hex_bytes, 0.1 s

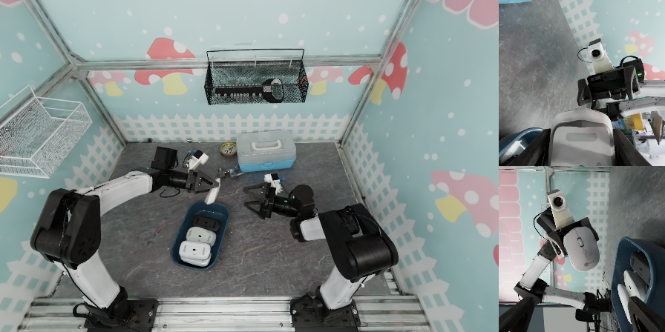R -5 621 362, -97 1 25, 1 100 0, 92. L -125 617 408, 96 26 -4, 23 -89 -39, 57. Camera 797, 0 78 63, 100 0 0

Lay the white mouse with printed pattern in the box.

7FF8097FE80080080000F7E88067FD84875C8A1D04
